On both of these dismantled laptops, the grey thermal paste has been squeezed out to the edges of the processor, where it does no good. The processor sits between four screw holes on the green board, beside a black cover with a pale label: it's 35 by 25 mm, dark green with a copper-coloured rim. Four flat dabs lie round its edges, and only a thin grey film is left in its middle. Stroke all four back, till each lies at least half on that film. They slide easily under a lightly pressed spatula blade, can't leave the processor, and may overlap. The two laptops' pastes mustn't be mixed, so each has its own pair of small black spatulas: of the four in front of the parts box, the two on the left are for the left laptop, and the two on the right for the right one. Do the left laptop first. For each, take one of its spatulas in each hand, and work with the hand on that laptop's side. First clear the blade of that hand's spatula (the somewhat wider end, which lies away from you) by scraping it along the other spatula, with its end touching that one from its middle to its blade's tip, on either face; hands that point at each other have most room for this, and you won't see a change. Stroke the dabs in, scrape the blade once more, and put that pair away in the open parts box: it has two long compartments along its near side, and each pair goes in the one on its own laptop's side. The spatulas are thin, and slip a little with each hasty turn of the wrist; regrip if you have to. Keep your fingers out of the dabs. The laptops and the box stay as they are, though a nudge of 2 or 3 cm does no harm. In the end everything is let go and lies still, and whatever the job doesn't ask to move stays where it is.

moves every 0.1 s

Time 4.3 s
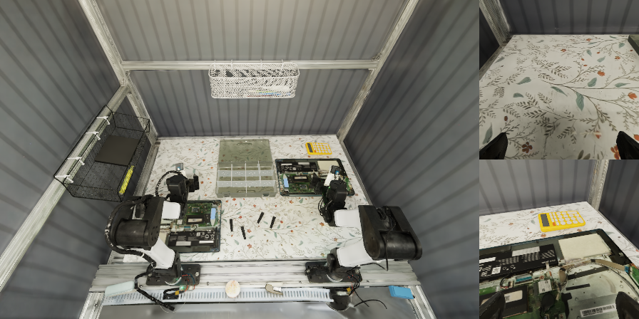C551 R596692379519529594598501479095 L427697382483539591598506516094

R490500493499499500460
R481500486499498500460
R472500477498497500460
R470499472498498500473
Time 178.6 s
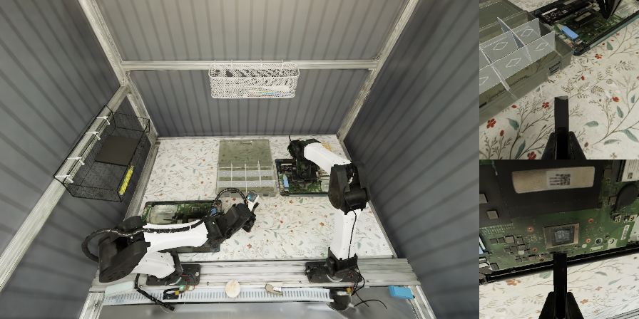C551 R572703369522597488597478499010 L510690336551557565579499439010

R501483492500498498491
R501484492500498497491
R501484493
R502485496
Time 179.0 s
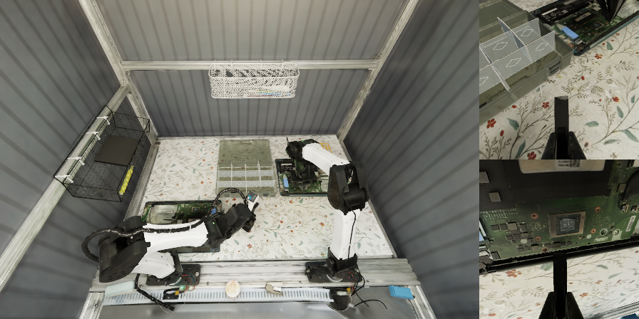C551 R571703366523596485597477502010 L510690336551557565579499439010

R504485498503500498491
R505485499503500498491
R505485500503500498491
R505486500503500498491
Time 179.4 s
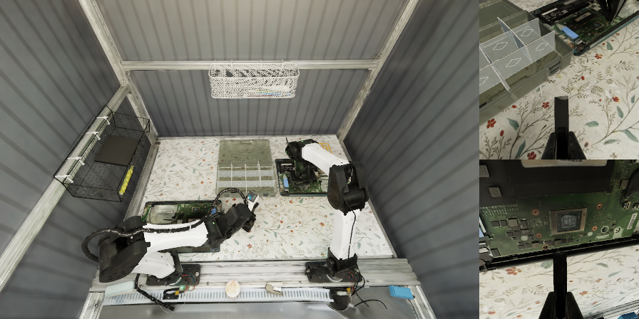C551 R571703366523596484597477503010 L510690336551557565579499439010

R505486501504500499491
R505486502504500499491
R504487502504500499491
R504491502503500498491
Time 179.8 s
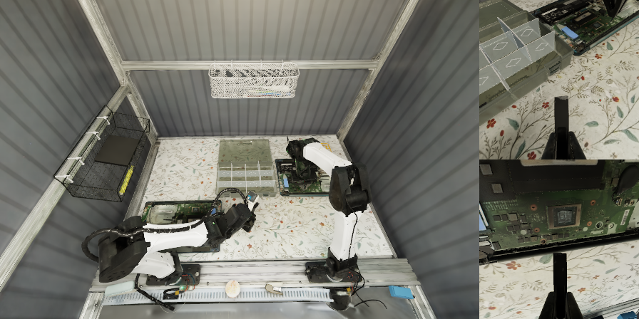C551 R571700365523596486597477502010 L510690336551557565579499439010

R503496502
R502500502
R501500502
hold
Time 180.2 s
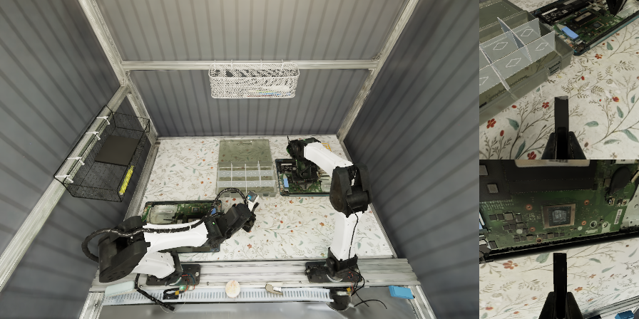C551 R572699366525596487597475503010 L510690336551557565579499439010

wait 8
R499494502503500501491
R499487502505500502491
R498487501507498504491
R496488500508495506491
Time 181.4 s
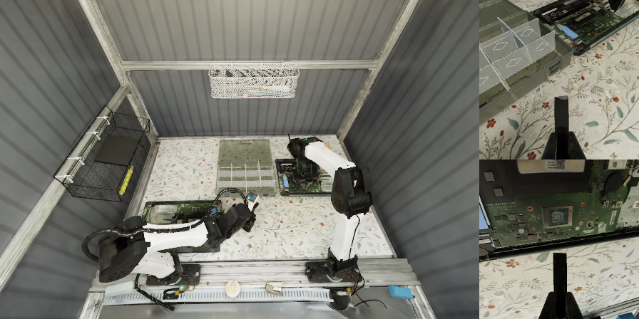C551 R572696366524597492597476502010 L510690336551557565579499439010

R493493496508490510491
R490499492508485514491
R488502492509482517491
R486501495511480518491
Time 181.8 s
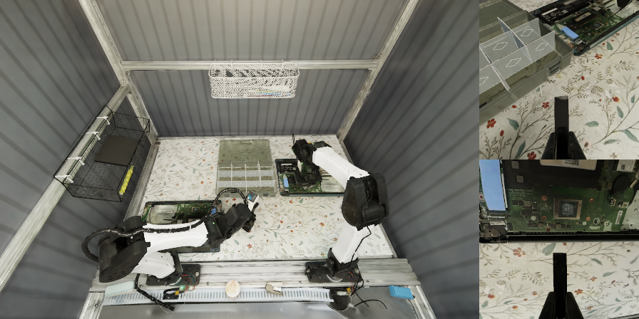C551 R571694363516599500598484510010 L510690336551557565579499439010

R485500499513479519491
R483500501513478520491
R483500501513478520491
R482499501514478520491
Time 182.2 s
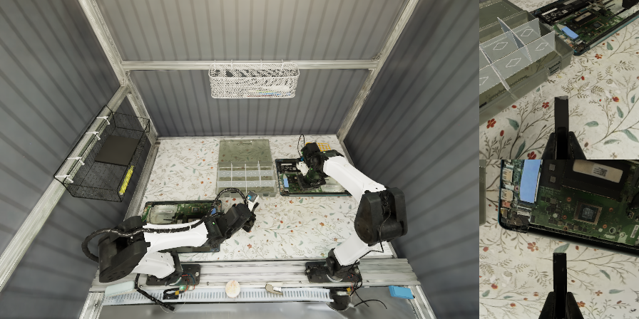C551 R569693360497599513596499527010 L510690336551557565579499439010

R481499500514477520491
R480497500515477520491
R479496501515477521491
R479496501516477521491
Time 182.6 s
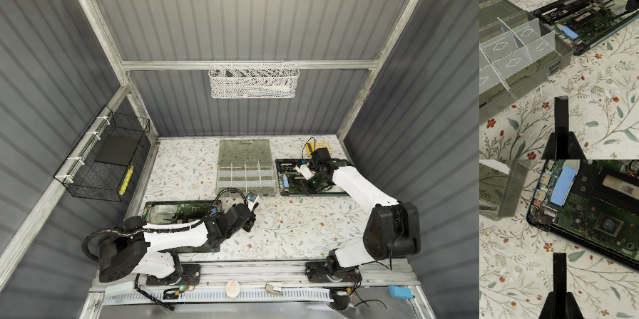C551 R567692357478595522589511544010 L510690336551557565579499439010

R478495500516476521491
R477495499516476521491
R475495497517476521491
R474495496517476522491
